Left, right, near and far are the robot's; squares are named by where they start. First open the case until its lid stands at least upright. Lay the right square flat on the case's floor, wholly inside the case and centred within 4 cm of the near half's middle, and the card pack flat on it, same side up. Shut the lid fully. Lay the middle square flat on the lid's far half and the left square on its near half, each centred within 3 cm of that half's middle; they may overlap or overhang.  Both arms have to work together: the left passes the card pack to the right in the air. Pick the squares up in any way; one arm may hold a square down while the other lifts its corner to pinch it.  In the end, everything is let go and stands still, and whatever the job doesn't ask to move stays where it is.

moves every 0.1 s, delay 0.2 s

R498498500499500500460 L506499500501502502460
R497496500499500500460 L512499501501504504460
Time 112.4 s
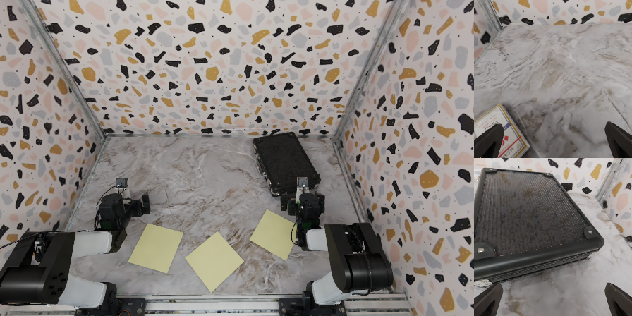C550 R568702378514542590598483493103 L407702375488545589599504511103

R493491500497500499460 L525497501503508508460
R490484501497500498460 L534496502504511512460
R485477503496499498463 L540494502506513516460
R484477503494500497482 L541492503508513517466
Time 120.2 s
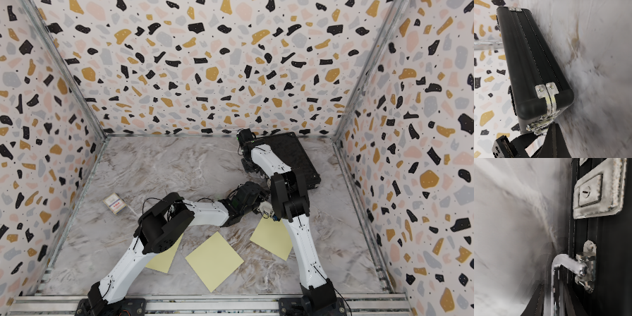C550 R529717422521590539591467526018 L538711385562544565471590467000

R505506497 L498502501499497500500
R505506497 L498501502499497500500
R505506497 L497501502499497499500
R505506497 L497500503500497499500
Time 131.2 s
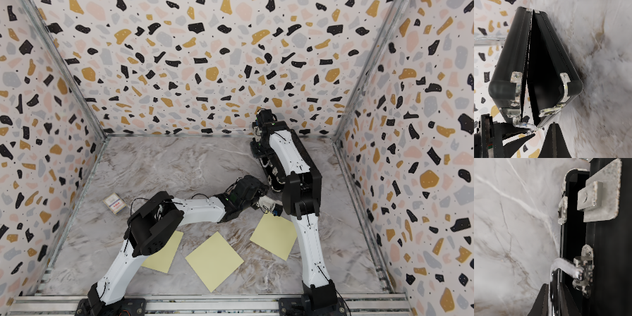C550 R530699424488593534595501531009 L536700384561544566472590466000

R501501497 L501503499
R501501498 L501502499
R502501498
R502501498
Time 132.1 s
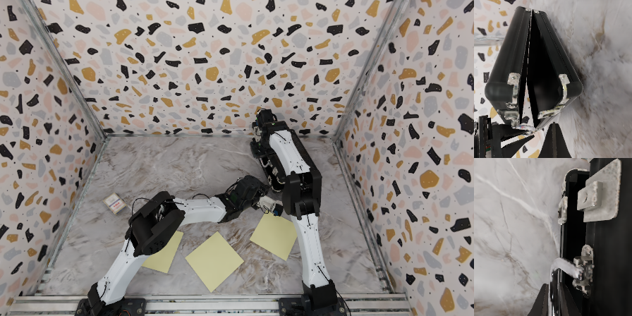C550 R530699423488593534595501531009 L537701386561544566473590466000

L516526506
L506540500
L499535496
R500485501503500502492 L497529498
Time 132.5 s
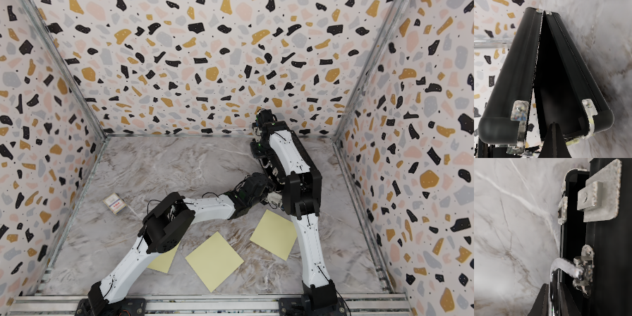C550 R530699423488594533595501531009 L545703390563540567475592469000

R498469500505500504492 L496529497
R498470501505500504492 L496526497
R502457502508501508492 L495524497498499503500
R506447504510501512492 L495519497498499503500
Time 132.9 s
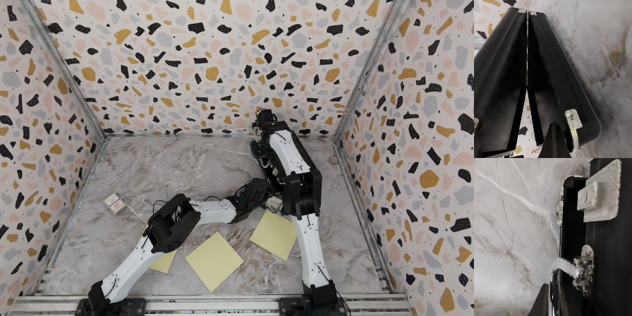C550 R529698422487593533595502531010 L545709390563538568476592470000

R510444506511502514492 L495516496498499503500
R511447507510502514492 L494517497498499504500
R508465507507501510491 L494518496497499504500
R502481506505499506491 L494517496497499504500
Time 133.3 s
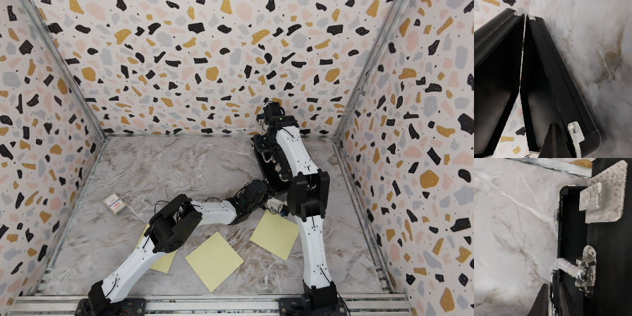C550 R531686422479590539595510530010 L546710391563537568477593470000

R498491501505501498514 L495518496497499504500
R497495496506504492510 L495517496497499505500
R493495494507504485508 L495517496496500505500
R483510492503503481500 L496515496497500504500
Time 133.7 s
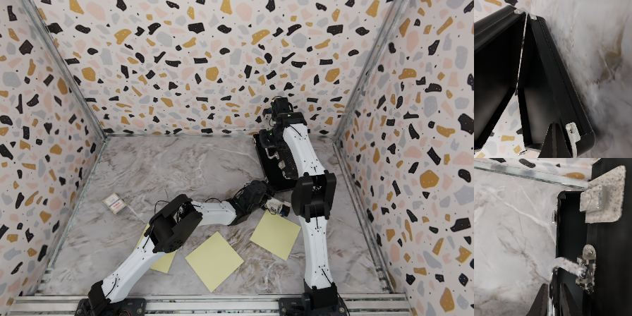C550 R535679423479587544596510527016 L545710390563536568478593471000

R477539494497502478500 L497515496497500504500
R479564493492502475500 L497515496497500504500
R486577492491503473481 L497515496496500504500
R495572495490503479481 L497513496497501504500
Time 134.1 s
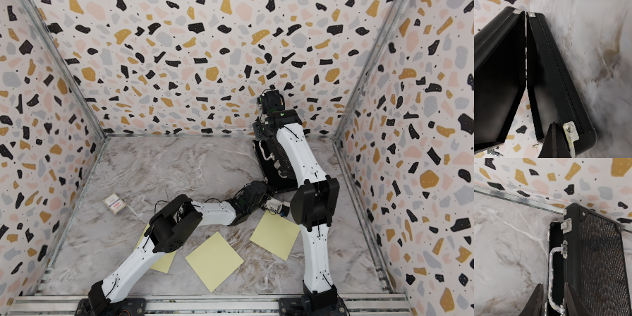C550 R530665422495579561596488524020 L545710391563536569478593471000

R496571496491503480494 L497513497497501504500
R499561498492502485500 L497512497497500504500
R498570497491502484500 L497512497497500504500
R497574494490501483500 L497512497497500504500
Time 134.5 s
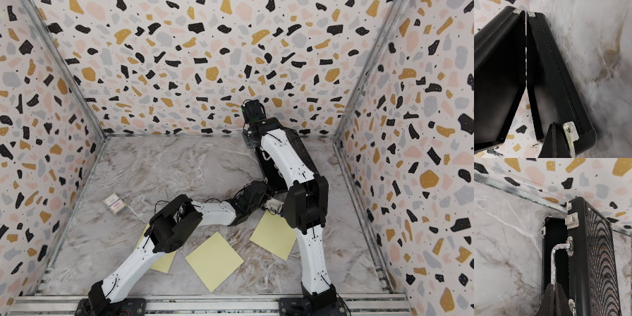C550 R526671421512577563593468521000 L545710391563536569478593471000

R495574494490500484500 L497512497497500504500
R495572494490500485500 L497512497497500504500
R497566495490500489500 L497512497497500504500
R500566495489500490500 L497512497498500504500
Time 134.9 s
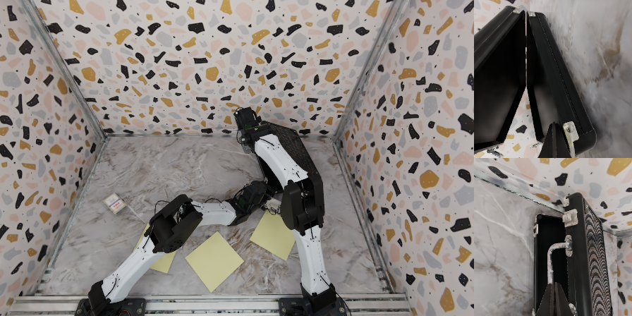C550 R526676421523572565588456518000 L545710391563536569478593471000

R501568495488500490500 L497512497498501504500
R501570494488500489500 L497512497497501504500
R500571493487500488500 L497512497497501504500
R499571492486499490500 L497512497498501504500
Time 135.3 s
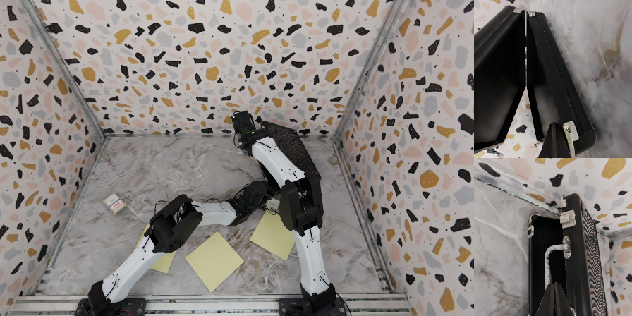C550 R527677422529568567585449515000 L545710391563536569479593471000

R499572492486499490500 L497511497498501504500
R499573491485499492500 L497512498498501504500
R498571491485499493500 L497511497498501504500
R497570491485499494500 L497512497497501504500
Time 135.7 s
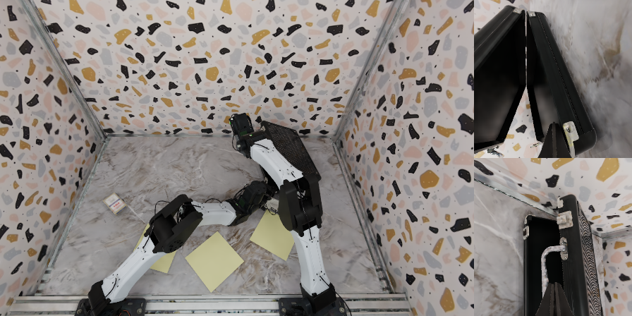C550 R527678423533565569582445513000 L545710391563536569479593471000

R497570491485499494500 L497511498497501504500
R497571490484499494500 L497512497498501504500
R497571490484499494500 L497511497498501504500
R497565490485499495500 L497512497497501504500
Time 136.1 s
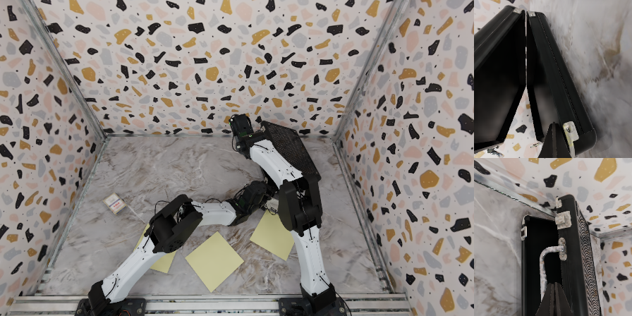C550 R528678423534564569581443513000 L545710391563536569479593471000

R499550492488499497500 L497512497497501504500
R500530495492500499500 L497512497498501504500
R500513497496500501500 L497512497498501504500
R499503499 L497512497498501504500
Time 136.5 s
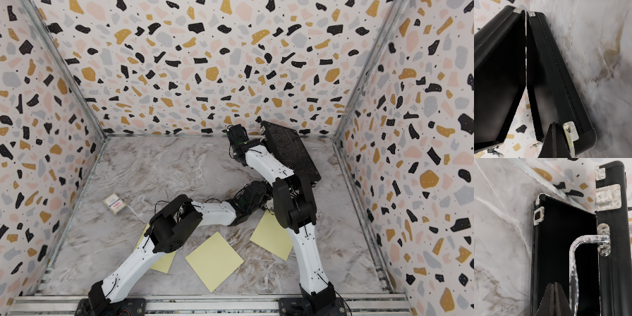C550 R527693421537570562578441520000 L545710391563536569479593471000

L497511498498501504500
L497512497497501504500
L497511497498501504500
R500498502 L497512497498501504500
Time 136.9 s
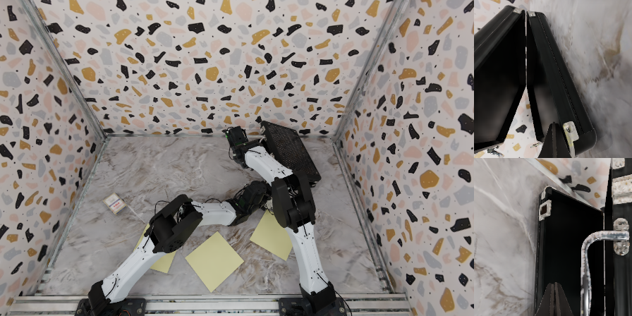C550 R527695420537571560578442522000 L545710391563536569479593471000

R501498502 L497511497498501504500
R501498502 L497512498497501504500
R500499502 L497511497498501504500
L497512497498501504500
